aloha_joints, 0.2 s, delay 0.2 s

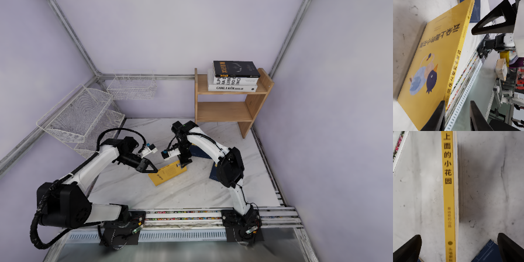R joints 42 122 116 -81 -22 -74, 267 27 141, -21 30 -93, 89 44 -6, 90. L joints -5 83 63 -79 53 28, 195 149 167, -19 -79 -59, -41 -48 77, 25. Camera -56 -61 795, 63 -1 -77, -1 -100 1
[-0.094, 1.455, 1.094, -1.384, 0.927, 0.494, 0.28, 0.725, 2.128, 2.018, -1.415, -0.383, -1.286, 0.97]

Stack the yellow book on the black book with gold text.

[-0.094, 1.455, 1.094, -1.384, 0.927, 0.494, 0.28, 0.755, 2.108, 1.930, -1.346, -0.394, -1.252, 0.98]
